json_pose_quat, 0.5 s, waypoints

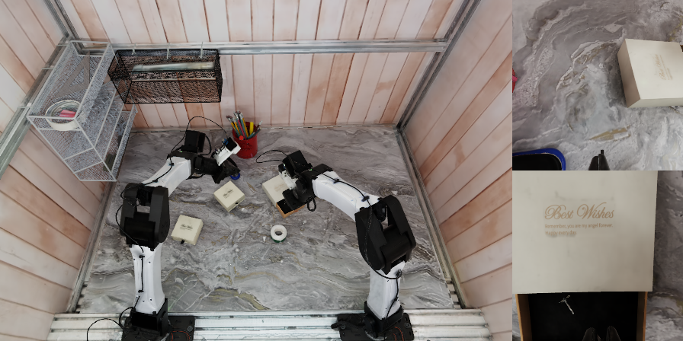R 382 -108 52, 25 11 -96, 49 -87 2, 10. L 485 92 85, 21 -78 -59, -88 -41 23, 0. Camera -105 7 968, 56 1 -83, -1 -100 -2
{"right": {"position": [0.382, -0.108, 0.052], "rotation": [0.025, -0.958, -0.251, -0.134], "gripper": 0.010}, "left": {"position": [0.485, 0.092, 0.085], "rotation": [0.322, 0.778, -0.437, 0.316], "gripper": 0.000}}

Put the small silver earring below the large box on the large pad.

{"right": {"position": [0.384, -0.103, 0.067], "rotation": [0.040, -0.954, -0.254, -0.153], "gripper": 0.007}}
